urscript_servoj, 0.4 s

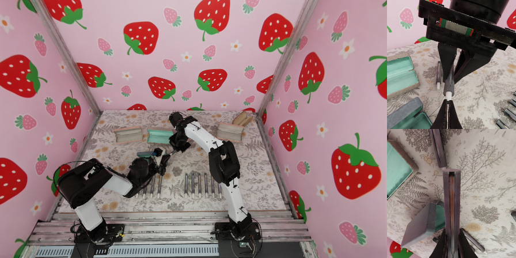R joints 35 124 111 -65 -10 77, 373 -17 101, 7 27 -96, -67 -70 -25, 14. L joints -41 103 27 65 -1 0, 327 25 103, 75 -63 -20, -64 -77 0, 3. Camera -148 -78 893, 65 -3 -76, -2 -100 3
servoj([0.6071, 2.1699, 1.9363, -1.1267, -0.1759, 1.3474]) # right
rq_move(218) # right
servoj([-0.7217, 1.7928, 0.4751, 1.1270, -0.0161, -0.0002]) # left
rq_move(247) # left

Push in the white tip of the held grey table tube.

servoj([0.6231, 2.1637, 1.9282, -1.1287, -0.2177, 1.3513]) # right
rq_move(255) # right
servoj([-0.7130, 1.7047, 0.3928, 1.1193, 0.0030, 0.0037]) # left
rq_move(246) # left
